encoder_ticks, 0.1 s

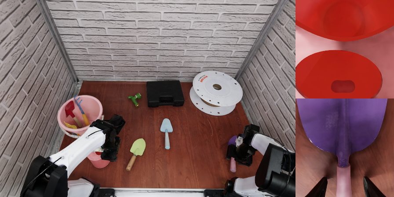R joints -25 80 35 -44 -1 -3, 176 -391 18, 0 -1 -100, -39 -92 1, 56. L joints -24 73 47 -64 0 -110, 173 223 86, 0 0 -100, 100 -8 0, 50. Camera -124 69 885, 63 -1 -78, 0 -100 2
1760,2963,2451,1545,2042,2013,56,1771,2879,2586,1322,2049,795,50

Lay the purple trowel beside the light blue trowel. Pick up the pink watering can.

1760,2964,2451,1546,2042,2013,51,1771,2879,2586,1322,2049,795,46
